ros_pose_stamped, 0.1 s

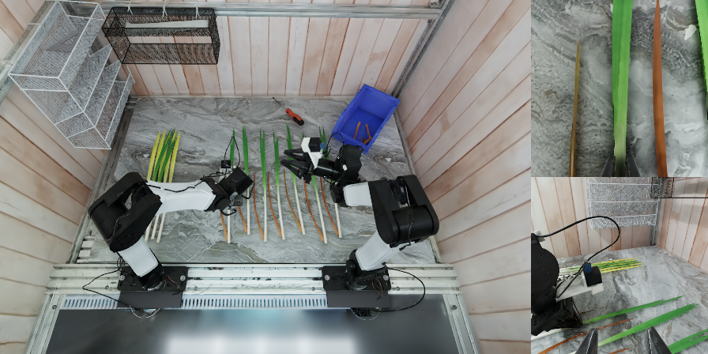R 321 -96 183, 32 95 -1, 95 -32 -2, 31. L 279 95 14, 50 3 -86, 4 -100 -1, 8. Camera -140 -26 895, 48 -1 -88, 0 -100 1
right_pose: {position: {x: 0.3214, y: -0.0960, z: 0.1830}, orientation: {x: -0.584, y: -0.407, z: -0.566, w: 0.416}}
right_gripper: {position: 0.0315}
left_pose: {position: {x: 0.2792, y: 0.0946, z: 0.0141}, orientation: {x: -0.965, y: -0.016, z: -0.261, w: 0.009}}
left_gripper: {position: 0.0084}

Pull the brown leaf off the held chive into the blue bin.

right_pose: {position: {x: 0.3214, y: -0.0960, z: 0.1828}, orientation: {x: -0.584, y: -0.407, z: -0.566, w: 0.415}}
right_gripper: {position: 0.0321}
left_pose: {position: {x: 0.2754, y: 0.0944, z: 0.0487}, orientation: {x: -0.970, y: -0.004, z: -0.241, w: -0.030}}
left_gripper: {position: 0.0052}
